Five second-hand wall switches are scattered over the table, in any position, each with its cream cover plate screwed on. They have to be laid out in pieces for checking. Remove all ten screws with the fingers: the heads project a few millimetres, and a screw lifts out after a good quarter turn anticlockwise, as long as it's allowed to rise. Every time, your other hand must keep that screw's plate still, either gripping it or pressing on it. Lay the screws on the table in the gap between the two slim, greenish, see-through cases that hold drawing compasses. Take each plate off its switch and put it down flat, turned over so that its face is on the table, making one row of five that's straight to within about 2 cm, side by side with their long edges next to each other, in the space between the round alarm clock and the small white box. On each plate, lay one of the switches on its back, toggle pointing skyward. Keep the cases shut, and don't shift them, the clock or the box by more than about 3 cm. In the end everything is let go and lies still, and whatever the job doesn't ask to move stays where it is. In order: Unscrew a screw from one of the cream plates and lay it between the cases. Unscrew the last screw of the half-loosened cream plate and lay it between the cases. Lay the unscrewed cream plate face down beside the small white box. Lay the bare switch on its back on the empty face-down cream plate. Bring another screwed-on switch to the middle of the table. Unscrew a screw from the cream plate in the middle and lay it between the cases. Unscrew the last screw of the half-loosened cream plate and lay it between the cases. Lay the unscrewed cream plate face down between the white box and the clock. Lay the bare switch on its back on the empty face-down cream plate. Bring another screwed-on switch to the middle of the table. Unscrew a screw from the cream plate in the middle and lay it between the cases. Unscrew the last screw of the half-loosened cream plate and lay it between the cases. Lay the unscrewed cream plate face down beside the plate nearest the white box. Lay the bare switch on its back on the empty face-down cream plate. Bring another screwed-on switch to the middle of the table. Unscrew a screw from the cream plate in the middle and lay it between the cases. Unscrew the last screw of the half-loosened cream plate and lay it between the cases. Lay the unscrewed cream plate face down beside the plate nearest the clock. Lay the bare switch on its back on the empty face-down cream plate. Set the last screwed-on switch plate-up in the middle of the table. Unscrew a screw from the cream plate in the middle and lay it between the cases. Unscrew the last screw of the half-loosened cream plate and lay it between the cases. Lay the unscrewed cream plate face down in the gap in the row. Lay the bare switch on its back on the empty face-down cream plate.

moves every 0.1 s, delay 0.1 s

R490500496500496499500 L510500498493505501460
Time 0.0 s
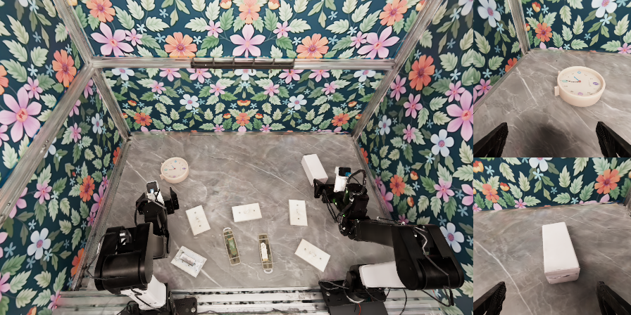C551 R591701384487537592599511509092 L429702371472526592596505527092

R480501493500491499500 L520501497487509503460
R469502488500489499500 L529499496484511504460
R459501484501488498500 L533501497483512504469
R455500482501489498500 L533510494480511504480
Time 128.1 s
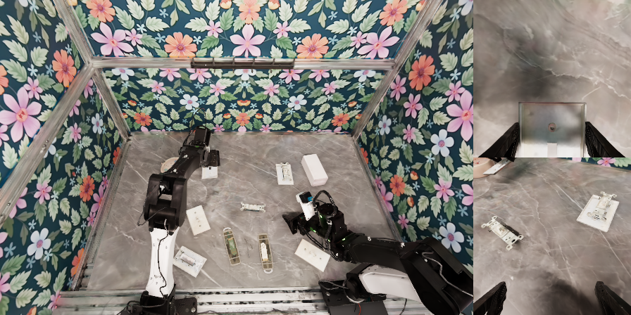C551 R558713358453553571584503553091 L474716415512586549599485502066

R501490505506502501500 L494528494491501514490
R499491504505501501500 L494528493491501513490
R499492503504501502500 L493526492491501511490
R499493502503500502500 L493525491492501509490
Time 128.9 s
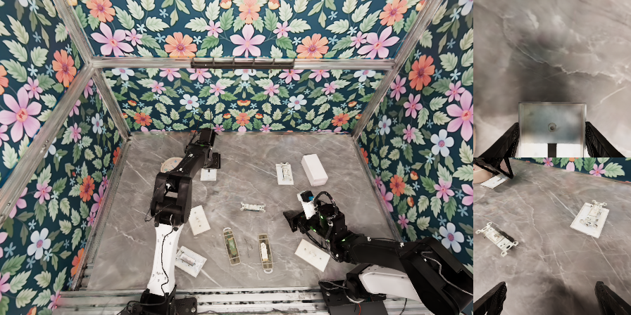C551 R559711360454549574585501552091 L473721416503589545600496502066

L497522491495500504490
L497522491495501504490
L497522491495501504490
L497522490494501504490
L497520490495500504490
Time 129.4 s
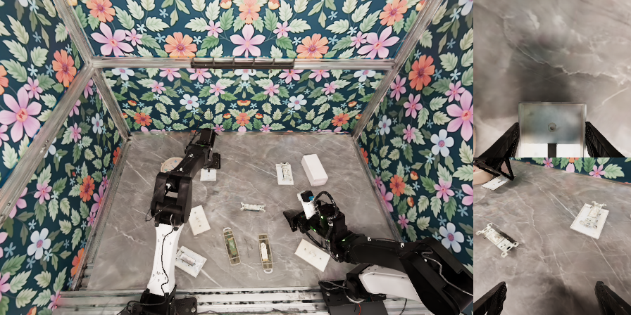C551 R559710360454549574585501552091 L473722416502589545600497502066

L498514492496500503490
L498506495498500502490
hold
L498500499
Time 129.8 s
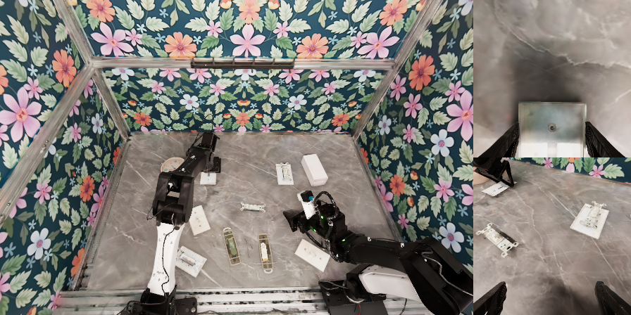C551 R559710360454549574585501552091 L473727415500591542600500501066

hold
hold
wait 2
L500499499499500500514
L500498499
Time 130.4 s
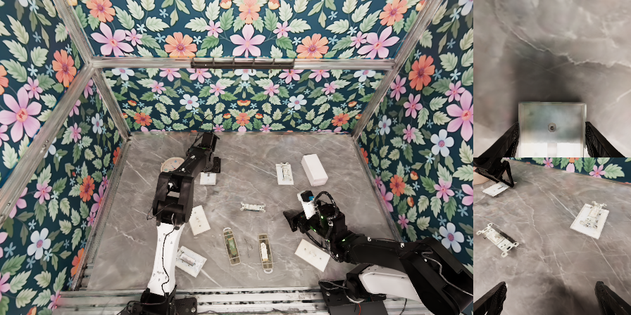C551 R558710360454549574585501552091 L472727414499591542600500501066

L500498500499500500512
L500496502
L501487502
L501479502
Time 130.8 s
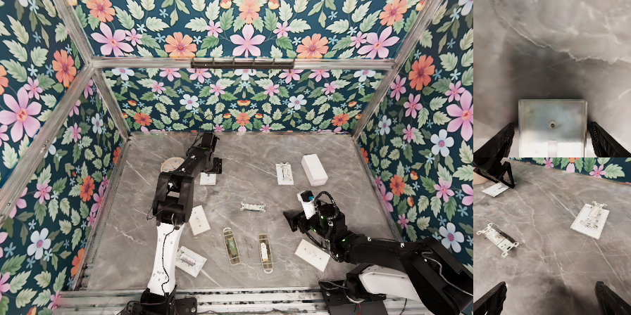C551 R558710360454549574585501552091 L472727413499592540600501501078

L502471504502501499500
L502464507503503499500
L510461501504511498500
L519458495505518497500
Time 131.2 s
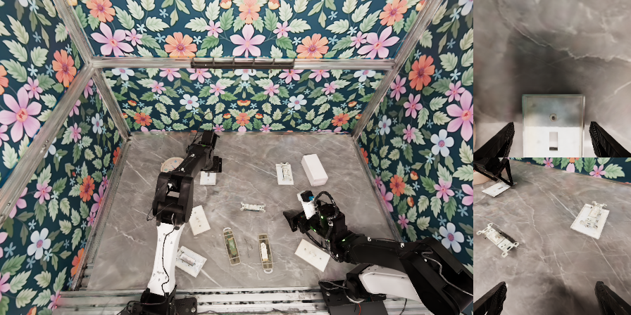C551 R558710360454549574585501552091 L472723413498592538600502499078

L526461485505524496500
L531461480506527495500
L536464480507529494500
L539467482508529493500
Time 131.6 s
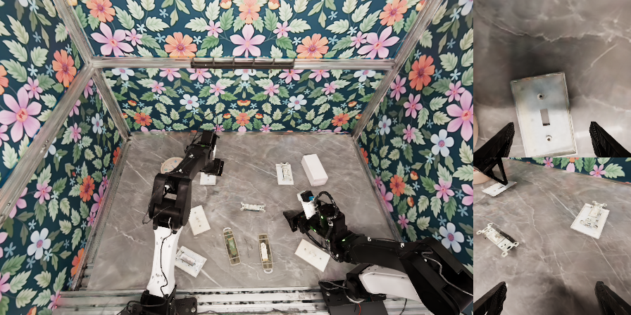C551 R558710360454549574585501552091 L476720406506593536598501481078

L539470483509530493500
L538472482509529493500
L538471482509530493500
L538470482509530492500
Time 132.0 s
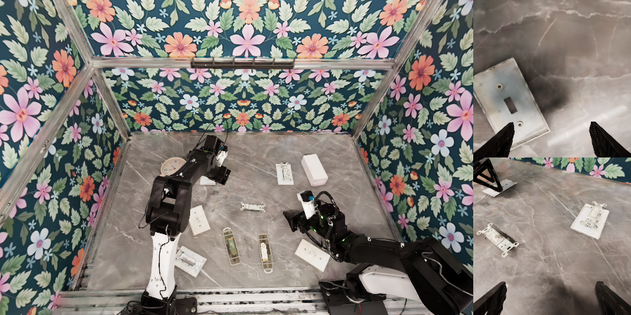C551 R558710360454549574585501552091 L485719398519593532589498455078

L538470481509530492500
L538471479509530492500
L538472478509530492478
L538472478508530492478
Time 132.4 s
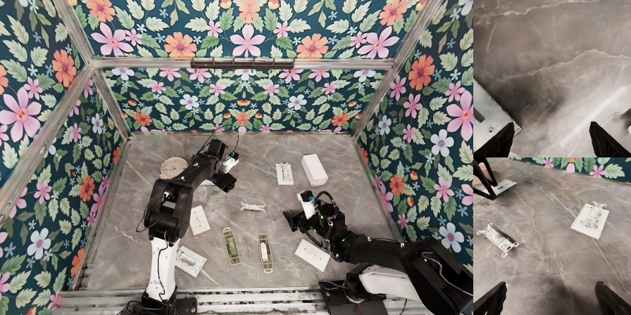C551 R558710360454549574585501552091 L494717390530592527574496432073

L538472478508530491488
L537473476507530491500
L536474472506530492500
L536475470505530492500
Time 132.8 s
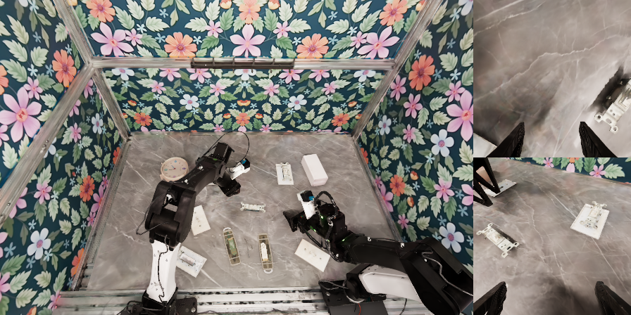C551 R558710360454549574585501552091 L503716383539590520552496415057

L536476469505530492500
L535477468505529491500
L533480469504528491500
L530481472504526492500
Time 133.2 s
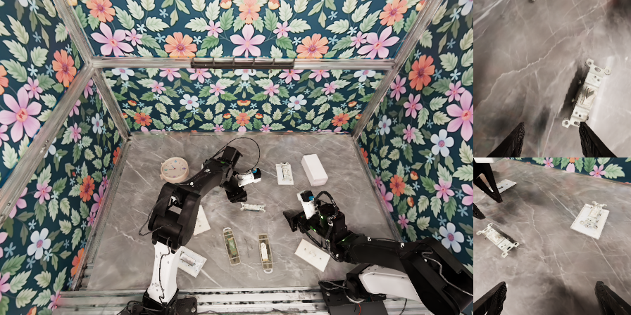C551 R558710360454549574585501552091 L513716373546588508523496403057

L525482477503522492500
L520486483503519492500
L516490488502516493500
L514493491502514493500
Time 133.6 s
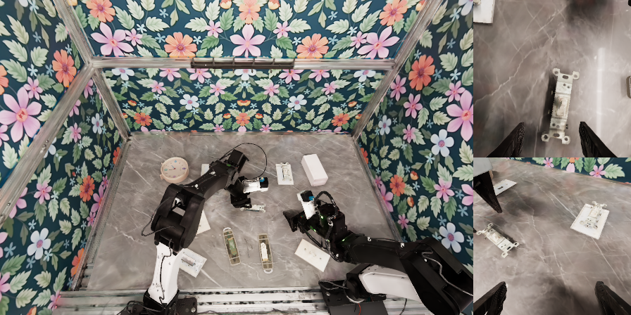C551 R558710360454549574585501552091 L517715368549587501506498400057

L514496492501512493500
L514497493500510494500
L512499495500507494500
L511499496500505494500
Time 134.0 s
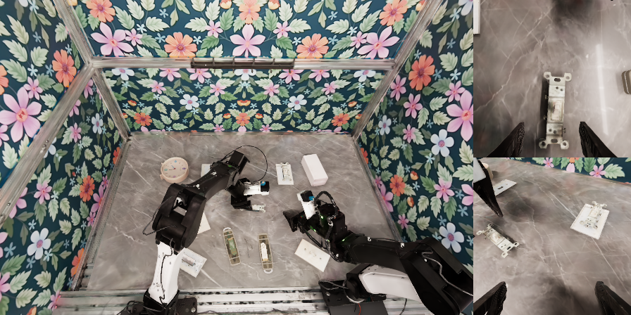C551 R558710360454549574585501552091 L518717367550587498497500400057

L510499498500504494500
L510500496499503495500
L509500496498503495500
L509498495498502495500
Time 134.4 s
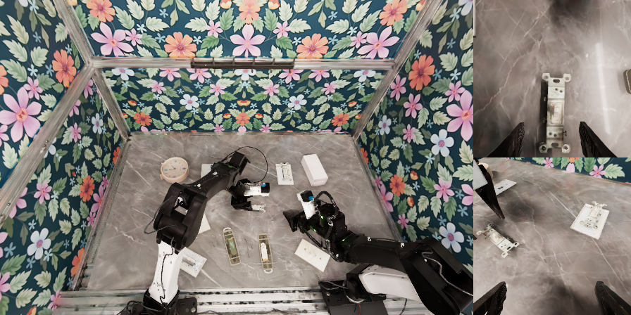C551 R558710360454549574585501552091 L519718367550587498495500400057

L508496495498502495500
L508495496498502495500
L508495496498502495500
L508496496499502495500
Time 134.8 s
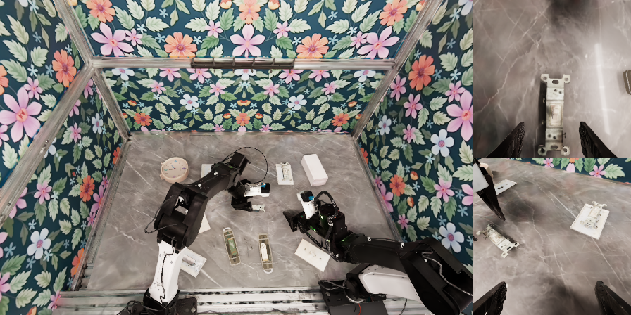C551 R558710360454549574585501552091 L519718366551586496494499400057

L506497497499501497500
L504498499
hold
hold
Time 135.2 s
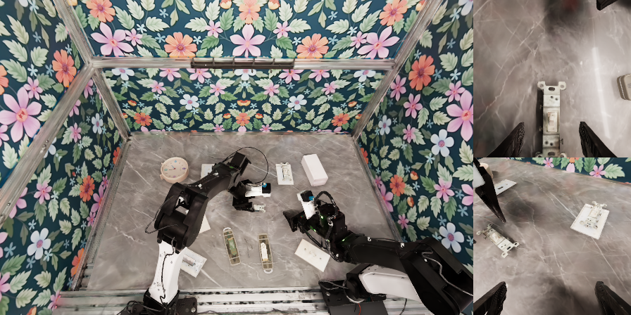C551 R558710360454549574585501552091 L521717365554584495493499400057

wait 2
L500506502
L502513504
L503520504
L503525503
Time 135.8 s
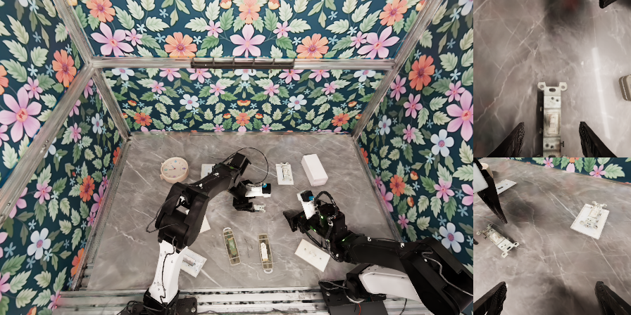C551 R558710360454549574585501552091 L522720366554584495493498400057

L502522501501501500500
L501518499
L500510499
L500504498
